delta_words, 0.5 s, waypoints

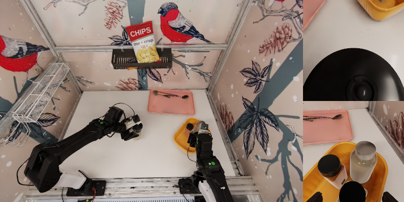R 272 742 369, 21 49 85, 97 0 -23, 69. L -102 733 390, 66 72 22, 31 1 -95, 60. Camera 883, -1 76 65, 100 1 0

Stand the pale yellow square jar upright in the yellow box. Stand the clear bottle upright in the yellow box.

R right 10 up 51 near 8 tipnear 4 open 1 L right 62 up 52 away 9 tipaway 6 ccw 6 tipright 5 close 16
